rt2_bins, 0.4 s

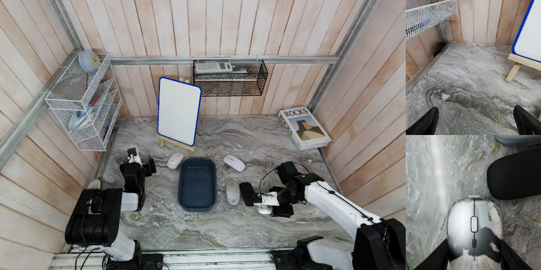R 182 -227 56, 3 23 -97, 100 -7 1, 56. L 396 337 101, 93 19 -32, 20 -98 -1, 90. Camera -104 60 881, 63 -2 -77, -3 -100 0

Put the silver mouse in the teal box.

0 147 191 144 129 142 134 138 128 128 128 128 128 128 0
